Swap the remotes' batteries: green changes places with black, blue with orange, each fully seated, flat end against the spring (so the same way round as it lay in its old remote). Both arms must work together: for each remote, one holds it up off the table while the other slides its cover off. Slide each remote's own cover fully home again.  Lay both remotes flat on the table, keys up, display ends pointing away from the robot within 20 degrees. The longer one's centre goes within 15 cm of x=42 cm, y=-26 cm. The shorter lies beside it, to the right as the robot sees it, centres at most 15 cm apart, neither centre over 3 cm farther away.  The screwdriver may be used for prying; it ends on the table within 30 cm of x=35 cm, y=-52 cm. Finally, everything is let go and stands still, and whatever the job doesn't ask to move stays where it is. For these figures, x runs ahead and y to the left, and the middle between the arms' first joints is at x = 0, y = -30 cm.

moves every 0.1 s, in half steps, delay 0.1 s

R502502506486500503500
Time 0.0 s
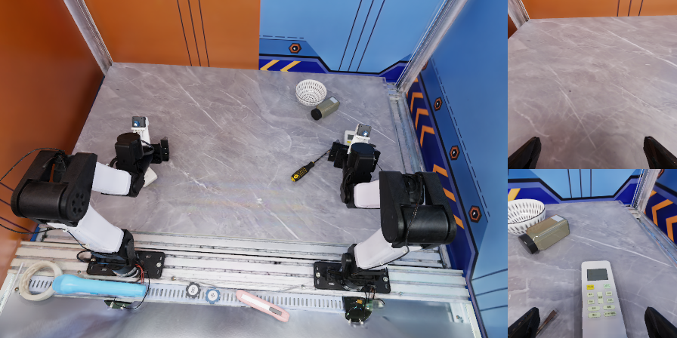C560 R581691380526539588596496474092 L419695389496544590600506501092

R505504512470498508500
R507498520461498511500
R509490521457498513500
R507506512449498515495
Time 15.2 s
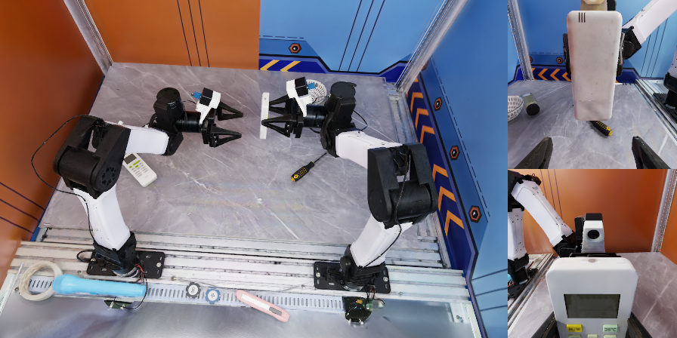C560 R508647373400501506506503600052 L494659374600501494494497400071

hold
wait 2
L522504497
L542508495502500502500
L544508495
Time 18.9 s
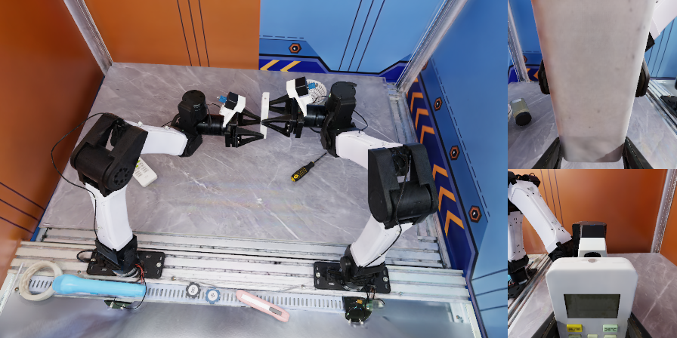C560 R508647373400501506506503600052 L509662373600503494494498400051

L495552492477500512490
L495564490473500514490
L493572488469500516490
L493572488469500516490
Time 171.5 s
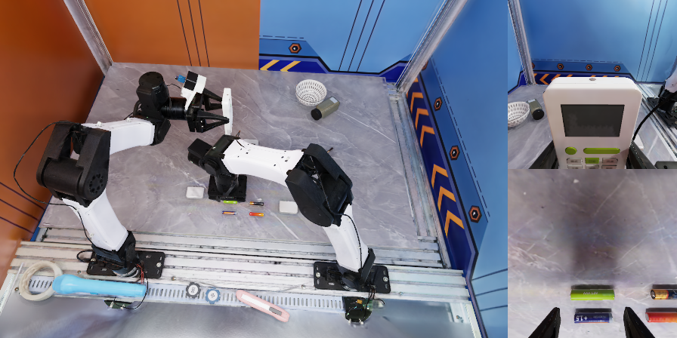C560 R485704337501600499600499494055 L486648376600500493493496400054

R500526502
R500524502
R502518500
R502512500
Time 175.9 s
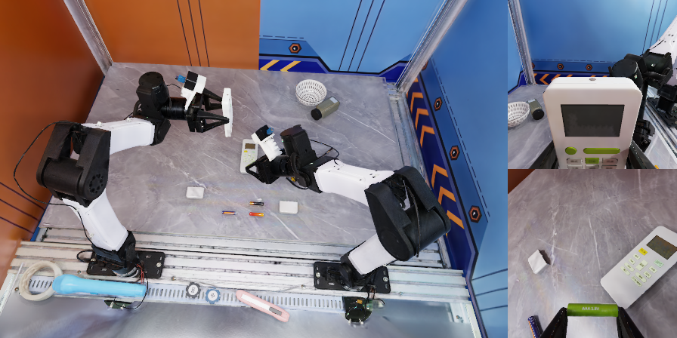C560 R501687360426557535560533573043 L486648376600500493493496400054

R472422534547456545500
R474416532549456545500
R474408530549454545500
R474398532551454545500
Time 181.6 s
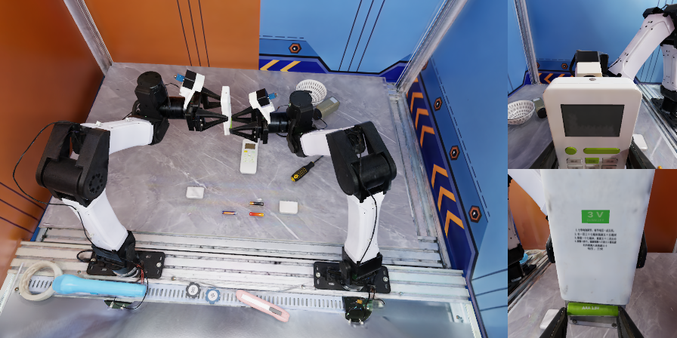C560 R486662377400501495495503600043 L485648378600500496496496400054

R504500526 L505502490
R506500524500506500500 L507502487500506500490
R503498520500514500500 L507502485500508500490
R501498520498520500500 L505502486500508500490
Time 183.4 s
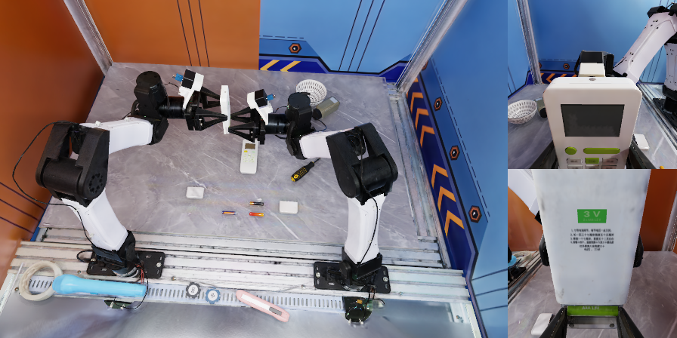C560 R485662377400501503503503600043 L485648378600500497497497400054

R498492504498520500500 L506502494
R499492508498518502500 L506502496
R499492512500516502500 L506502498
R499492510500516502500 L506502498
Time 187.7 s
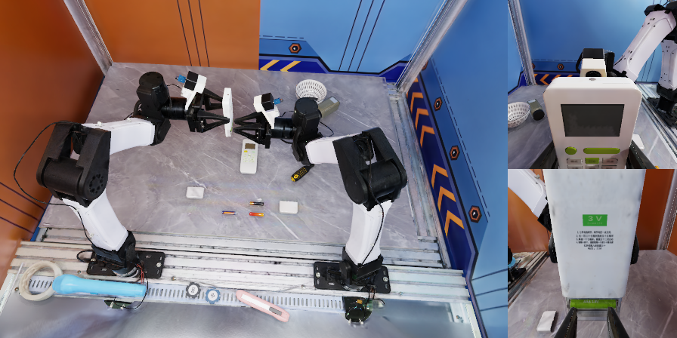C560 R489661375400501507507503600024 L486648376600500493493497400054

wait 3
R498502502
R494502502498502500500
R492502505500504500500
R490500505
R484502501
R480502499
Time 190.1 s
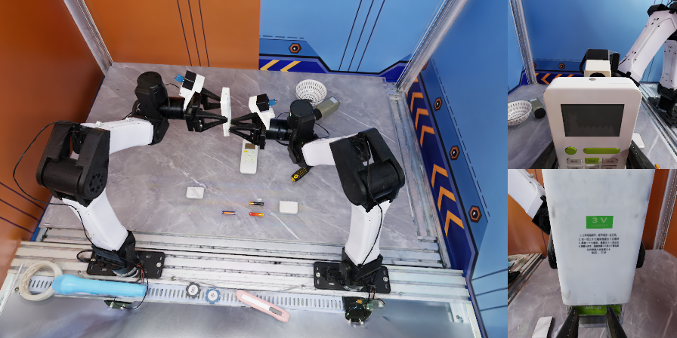C560 R486661375401501511511503599024 L485648376600500494494496400054

R502500500 L504498498
R517500509500500500500 L504498498
R529500508500496500500 L504498498
R541500507500492500500 L504498498
R545522491489502491500
R549544477481514481500
R546558463472524476500 L494498502
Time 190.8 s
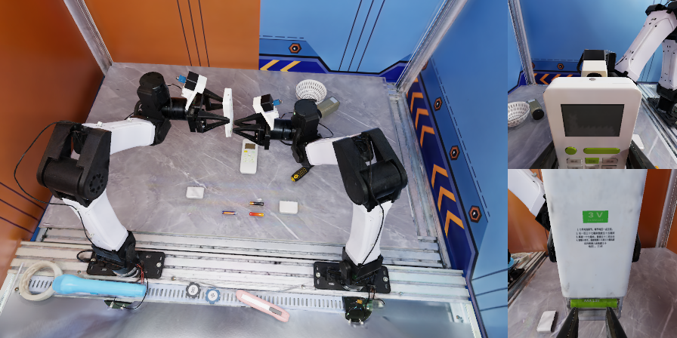C560 R490663373400503509510506599024 L487648376600500493493496400054

R542558467470530472500 L494498502
R534560476468534470507 L496498500
R526564476466534468507 L496498500
R520562475464534466507
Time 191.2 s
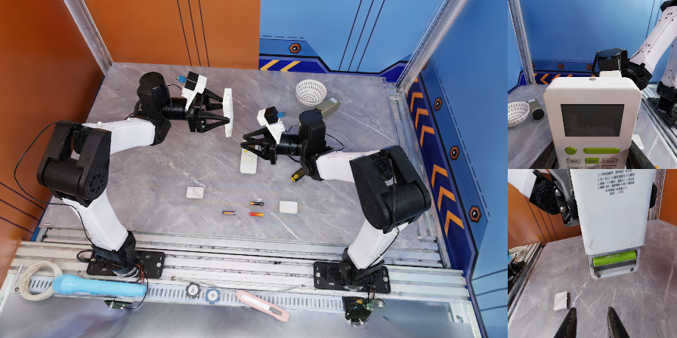C560 R495670365404519522525519595030 L487648376600500493493496400054

R518560475464536464500
R520558475464538464507
R522558474462538465506
R522560474460540465506
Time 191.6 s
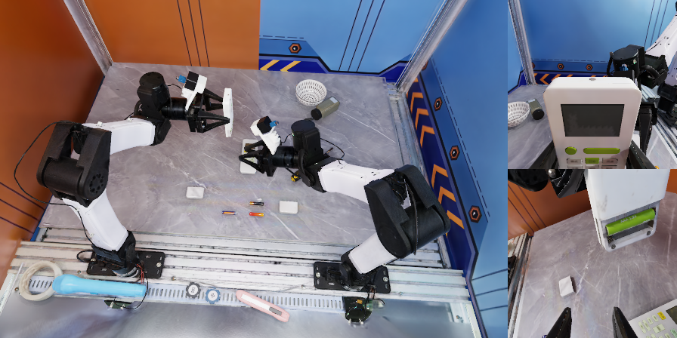C560 R495674359411534530539525588037 L487648376600500493493496400054

R524560474458542465500
R522558474458542465500
R522554474458542465500
R521548479460542467505
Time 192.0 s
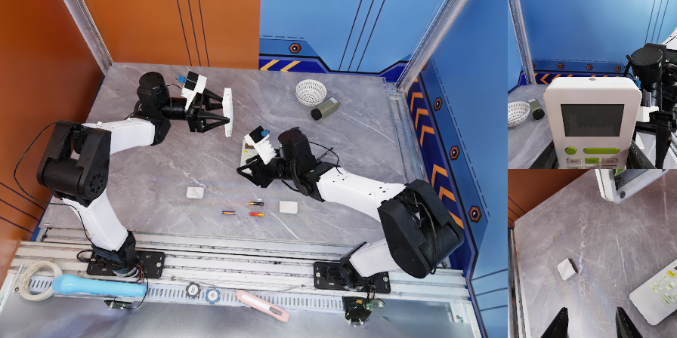C560 R495681351423554534557532576041 L486648376600500493493496400054

R515536483464542468505
R509524487468542470506
R507522485468542470500
R505526486468542468500
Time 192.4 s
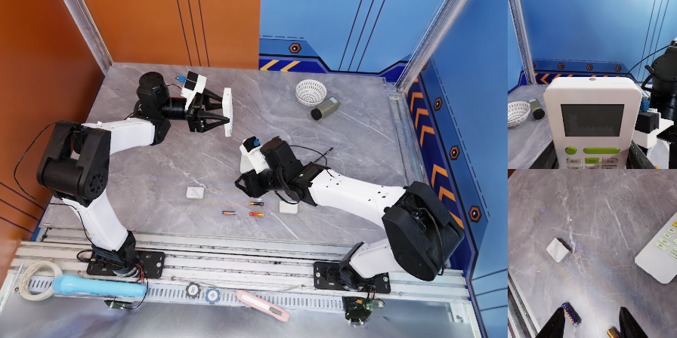C560 R494686344440573534574534558049 L486648376600500493493496400054

R505538484464544466500
R505544482464544464505
R505542480464544464505
R503540480464542464500
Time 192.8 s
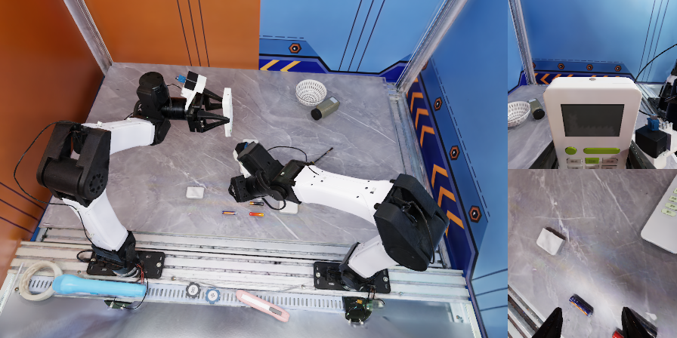C560 R491690339455584530585531542053 L486648376600500493493496400054

R503538480464542464500
R503538478463542462500
R504540474463542462500
R506538474465540462500
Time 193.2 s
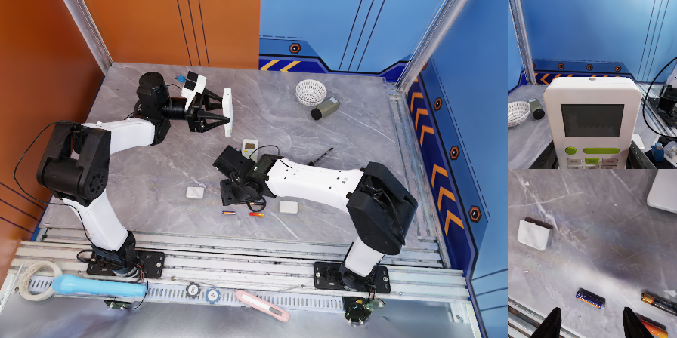C560 R487694335472594521594523523054 L486648376600500493493496400054

R510534475470536466500
R515530479474532468500
R521522487480524475500
R519520489482520477500
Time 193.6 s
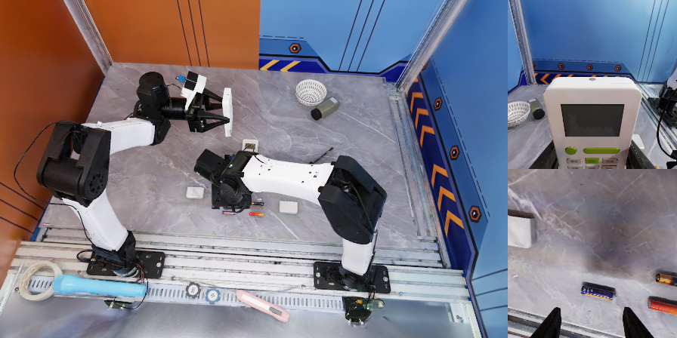C560 R484698331486598511599513506054 L486648376600500493493496400054

R517520491483518479500
R511520489483516479500
R511522487481516479500
R511522483481516479500
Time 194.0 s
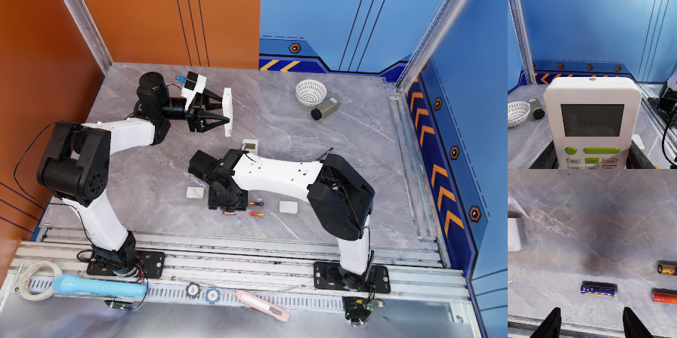C560 R483699329492599507600508499054 L486648376600500493493496400054

R513520487483514481500
R517516489485510485500
R520514493487506487500
R520510497491506489500
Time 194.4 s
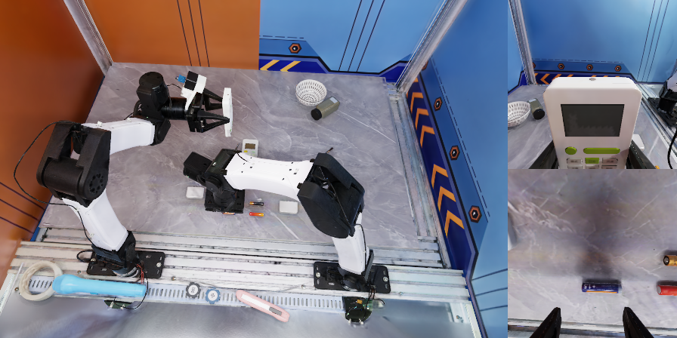C560 R482700328495600503600505495054 L486648376600500493493496400054

R516510499491504489500
R516512501491504489500
R514510501493504490500
R514508499495502492500
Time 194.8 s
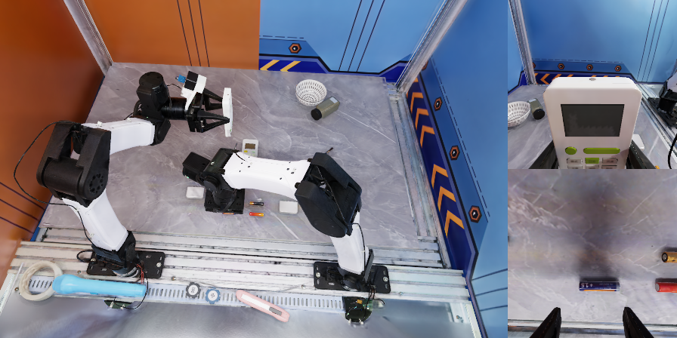C560 R483701327499600500600501494054 L486648376600500493493496400054

R510502501
R504500504
R500500504
hold
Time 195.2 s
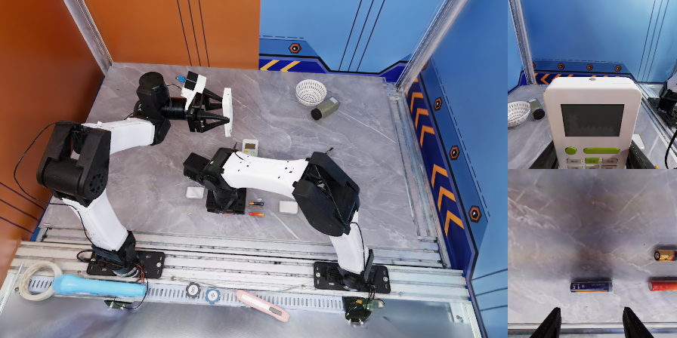C560 R484701327501600499600499493054 L486648376600500493493496400054

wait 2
R498510504
R498518506
R498522506500498502500
R498522506
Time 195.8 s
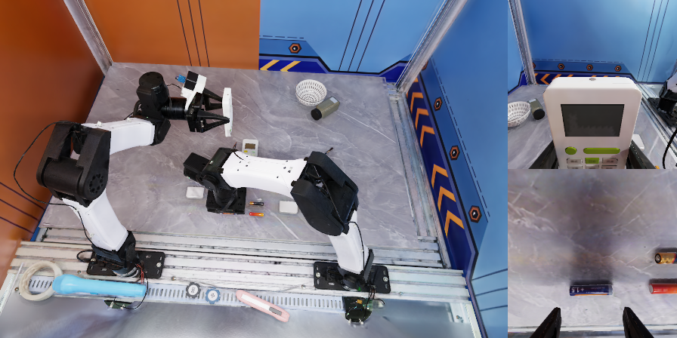C560 R484703328501600499600499493054 L486648376600500493493496400054

R500524504
R502528500
R504532498
R506528496
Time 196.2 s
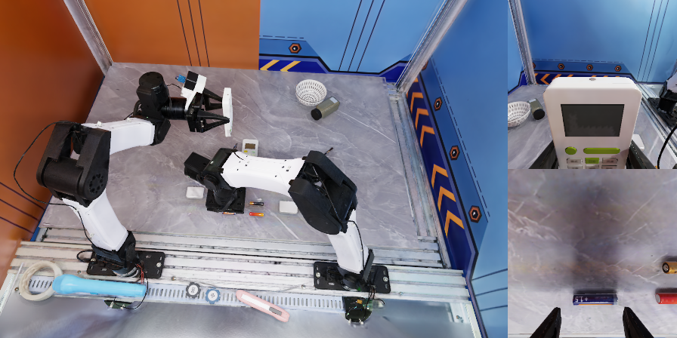C560 R484704329500600499600500492054 L486648376600500493493496400054

R506520496
R504516496
R504512496
R506512496
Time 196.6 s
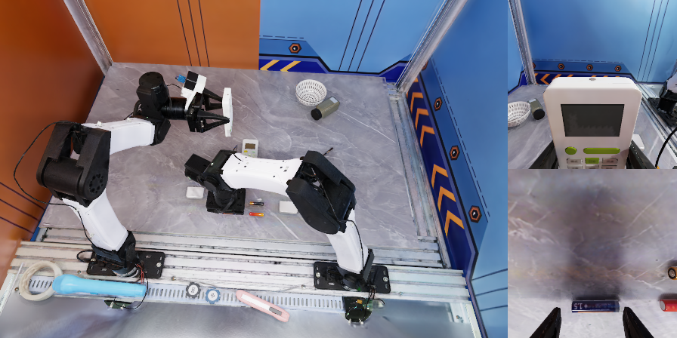C560 R484706329500600499600500493054 L486648376600500493493496400054

R506512496
R506510496
R502506498
hold
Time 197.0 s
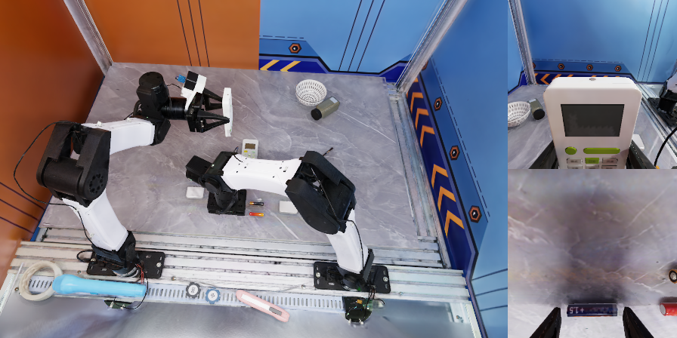C560 R484707328500600499600500494054 L486648376600500493493496400054

hold
hold
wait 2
R500500500500498500495
R500500500500498500495
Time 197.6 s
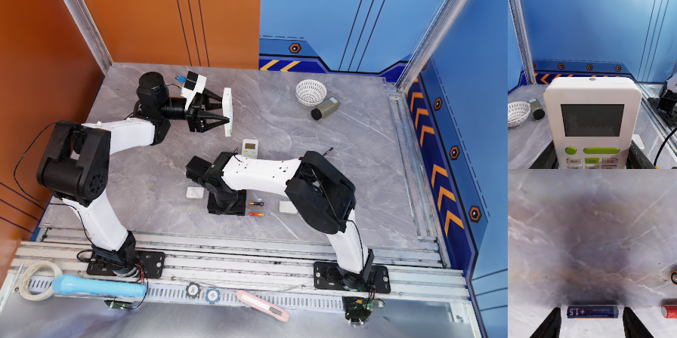C560 R484708328500600499600500494052 L486648376600500493493496400054

R500500500500500500494
R500500500500500500494
R500500500500500500494
R500500500500500500494
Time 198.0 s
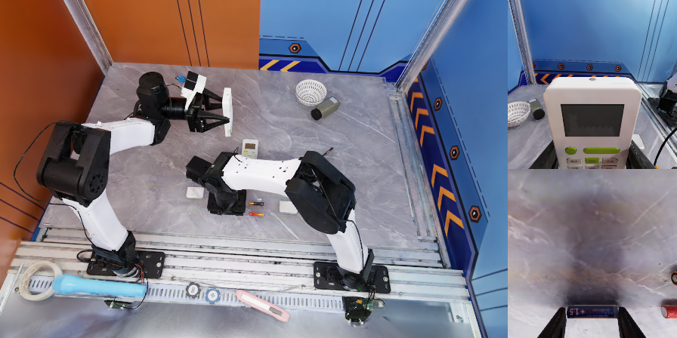C560 R484708328500600499600500495044 L486648376600500493493496400054

R500500500500500500494
R500500500500500500495
R500500500500500500495
R500500500500500500507
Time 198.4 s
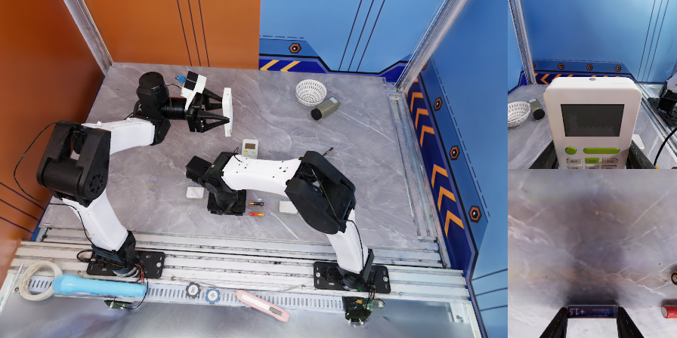C560 R484708328500600499600500495043 L486648376600500493493496400054

hold
hold
hold
R507468508506494506500
R513436515515488511500
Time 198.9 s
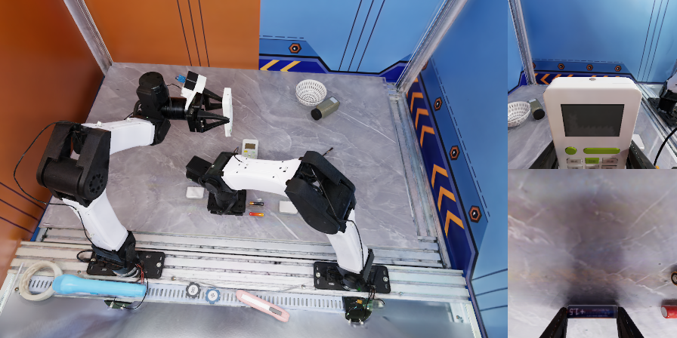C560 R484708328500600499600500495043 L486648376600500493493496400054

R520430527523480520500
R521426539534474530500
R517438549540470533500
R510452553542468535500
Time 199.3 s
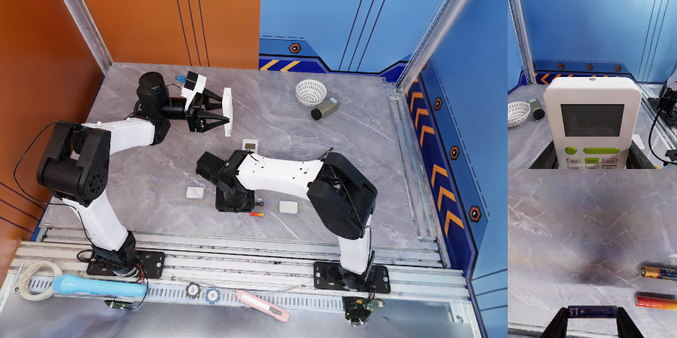C560 R490702330493600505600507504043 L486648376600500493493496400054

R502456558545466537500
R498454560547464539500
R492446565547464541500
R488442563549464543500
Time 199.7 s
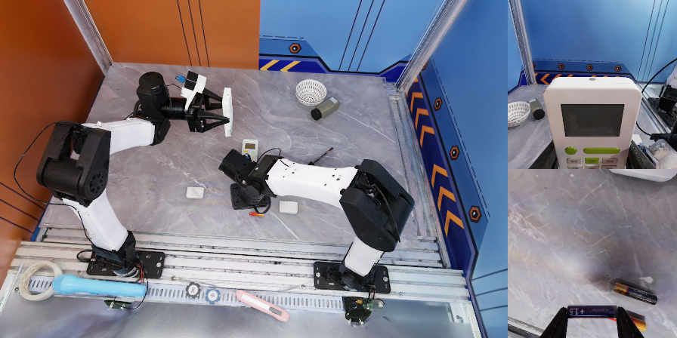C560 R496700334479596518596518520043 L486648376600500493493496400054

R482438561547462545500
R480436559547460545500
R476430562549460547500
R474426560551460547500
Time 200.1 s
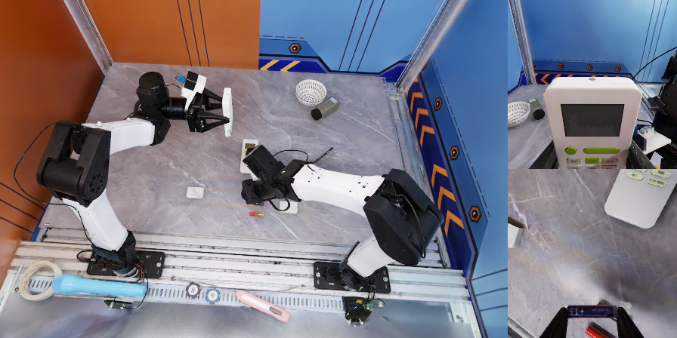C560 R501698342459587529587528540043 L486648376600500493493496400054

R472422558551460547500
R468416558551458547500
R466412558553458548500
R468408556555458548500
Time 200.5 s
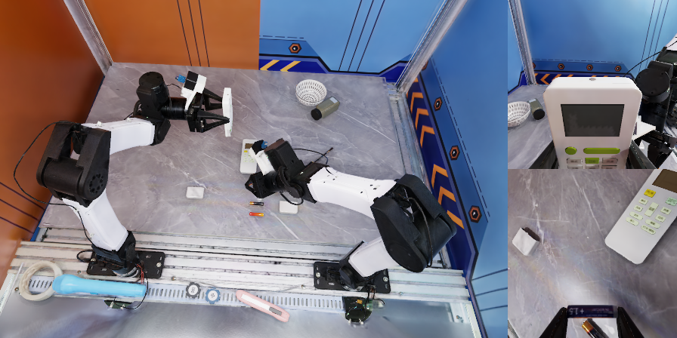C560 R502694349442574534575534557043 L486648376600500493493496400054

R466406554555456548500
R465404552555456546500
R465408550553456546500
R467412546553456545500
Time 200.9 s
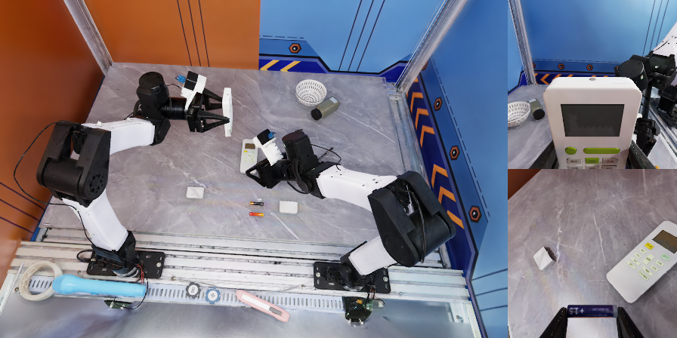C560 R501689356426558535561535571043 L486648376600500493493496400054

R469410544555456544500
R471404546557456544500
R469392550559458546500
R468380554563460546500
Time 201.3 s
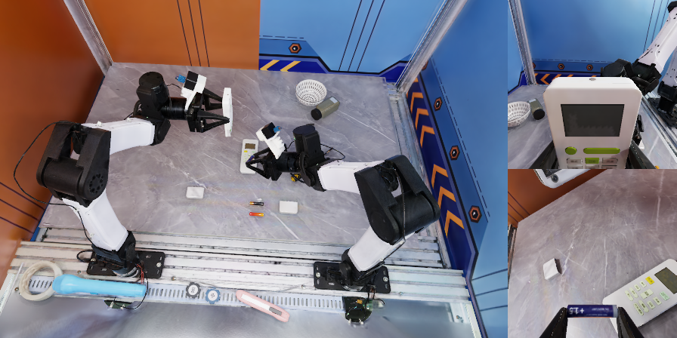C560 R500686363413540529543532584043 L486648376600500493493496400054

R466370556567464546500
R466368556567468546500
R467386542557476536500
R472404526544484527500
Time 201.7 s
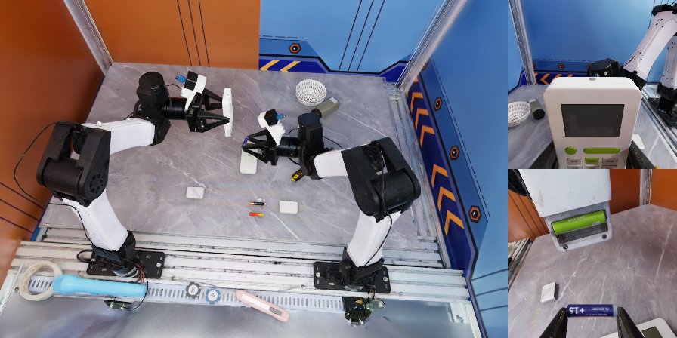C560 R495675373404515522525517595043 L486648376600500493493496400054

R477420512533488520500
R477432512527492516500
R477444514521494515500
R477450512519494513500
